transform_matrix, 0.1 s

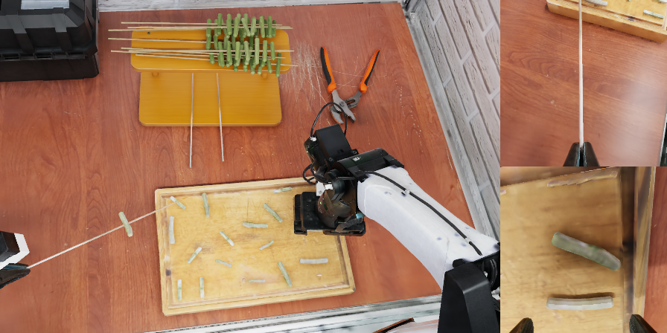R 236 -229 54, 0 0 -100, -4 -100 0, 68. L 157 268 103, 30 -63 -71, -90 -43 0, 1. Camera -4 -5 872, 40 -11 -91, -5 -99 10
right matrix: 0.999 -0.043 -0.004 0.236 -0.043 -0.999 0.000 -0.229 -0.004 0.000 -1.000 0.054; gripper: 0.068
left matrix: 0.310 -0.901 0.302 0.157 -0.641 -0.433 -0.634 0.268 0.702 0.003 -0.712 0.103; gripper: 0.001

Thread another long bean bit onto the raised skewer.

right matrix: 0.998 -0.067 -0.011 0.237 -0.067 -0.998 0.005 -0.228 -0.012 -0.004 -1.000 0.036; gripper: 0.069
left matrix: 0.310 -0.901 0.302 0.157 -0.641 -0.433 -0.634 0.268 0.702 0.003 -0.712 0.104; gripper: 0.000
